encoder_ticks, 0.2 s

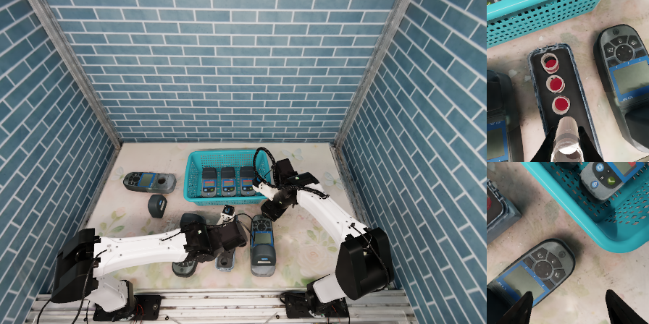R joints 20 84 66 -55 -9 -28, 289 -169 131, 22 26 -94, 76 -65 -1, 71. L joints -71 91 65 -42 -24 -47, 183 -8 116, 50 -18 -85, -33 -94 1, 23. Camera -131 -52 890, 64 -2 -76, -2 -100 1
2277,3008,2804,1427,1940,1732,71,1244,3081,2785,1568,1771,1516,23

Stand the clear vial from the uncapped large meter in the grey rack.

2277,3008,2804,1427,1940,1732,71,1244,3087,2776,1579,1774,1517,13
